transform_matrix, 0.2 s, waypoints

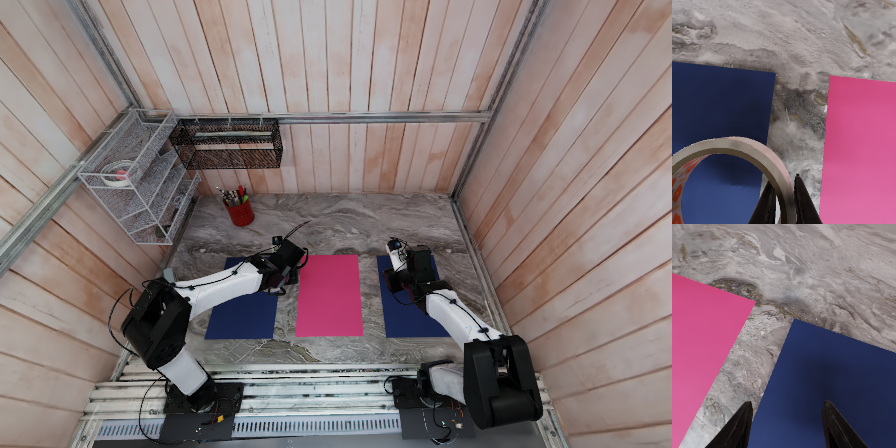R 326 -239 92, 67 22 -71, 35 -94 3, 53. L 336 113 75, 54 7 -84, 12 -99 0, 14. Camera -135 -60 890, 64 0 -77, -2 -100 -1
right matrix: 0.661 0.347 0.665 0.326 0.266 -0.937 0.225 -0.239 0.702 0.029 -0.712 0.092; gripper: 0.053
left matrix: 0.831 0.122 0.543 0.336 0.100 -0.993 0.070 0.113 0.547 -0.004 -0.837 0.075; gripper: 0.014

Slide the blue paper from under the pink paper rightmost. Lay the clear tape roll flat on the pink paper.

right matrix: 0.601 0.498 0.625 0.325 0.349 -0.867 0.356 -0.229 0.719 0.004 -0.695 0.086; gripper: 0.054
left matrix: 0.822 0.161 0.546 0.333 0.123 -0.987 0.106 0.088 0.556 -0.020 -0.831 0.081; gripper: 0.000
